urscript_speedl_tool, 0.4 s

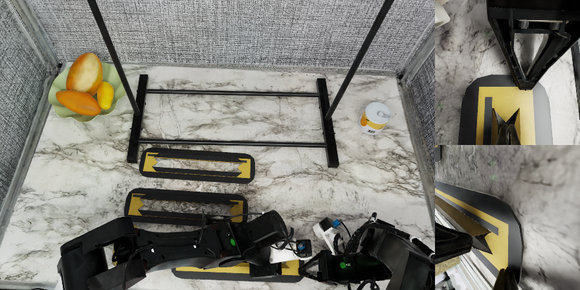R 210 880 159, -72 69 6, 69 72 -3, 0. L 153 866 180, 62 78 -3, -3 -1 -100, 0. Camera 893, 0 87 50, 100 0 0

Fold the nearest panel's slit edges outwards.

speedl(in_tool([0.000, 0.000, 0.000, 0.00, 0.00, 0.00]), a=5) # right
rq_move(255) # right
speedl(in_tool([-0.003, 0.000, 0.004, 0.00, 0.00, 0.00]), a=5) # left
rq_move(255) # left
